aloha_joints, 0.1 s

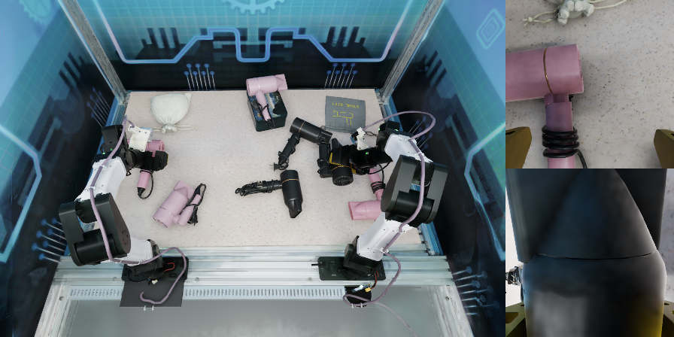R joints -18 100 66 -52 -41 -10, 332 -294 92, 23 61 -75, -2 -77 -64, 65. L joints 16 81 50 -24 17 21, 353 352 115, 59 -14 -79, -21 -98 1, 89. Camera -172 -1 943, 50 0 -87, 0 -100 0
[0.274, 1.414, 0.877, -0.427, 0.305, 0.373, 0.95, -0.311, 1.750, 1.147, -0.911, -0.714, -0.178, 0.69]

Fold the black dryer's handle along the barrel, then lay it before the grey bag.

[0.357, 1.379, 0.750, -0.277, 0.272, 0.311, 0.96, -0.313, 1.774, 1.048, -0.817, -0.704, -0.206, 0.26]
